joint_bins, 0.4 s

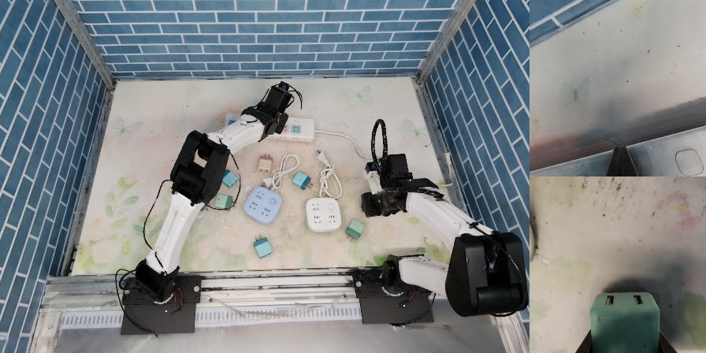R joints 3 69 30 -36 -1 -5, 217 -288 23, 25 4 -97, 15 -99 0, 40. L joints -34 141 111 -18 -19 -1, 545 -5 45, 71 -10 -70, -35 -91 -23, 0. Camera -131 50 901, 46 -3 -89, -3 -100 1

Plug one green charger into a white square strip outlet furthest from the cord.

130 97 127 122 128 128 0 128 121 126 129 129 128 0
